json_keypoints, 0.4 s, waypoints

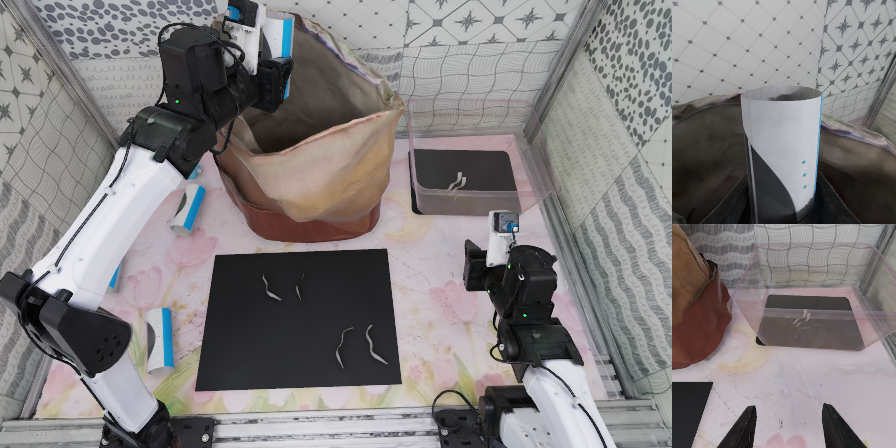R 288 -302 179, 91 1 -43, 1 -100 0, 43. L 491 55 439, 87 -44 -21, -45 -89 -1, 41. Camera -88 -40 850, 54 1 -84, -3 -100 -3
{"right": {"points": [178.9, -302.7, 230.5, 287.3, -270.3, 179.4, 287.8, -333.6, 179.5]}, "left": {"points": [386.2, 107.2, 464.1, 477.5, 27.6, 438.4, 504.8, 82.0, 438.7]}}

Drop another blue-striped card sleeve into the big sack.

{"right": {"points": [179.0, -302.8, 230.5, 287.4, -270.1, 179.4, 287.9, -334.1, 179.5]}, "left": {"points": [384.4, 108.7, 468.3, 475.7, 28.9, 444.2, 502.7, 82.1, 444.2]}}
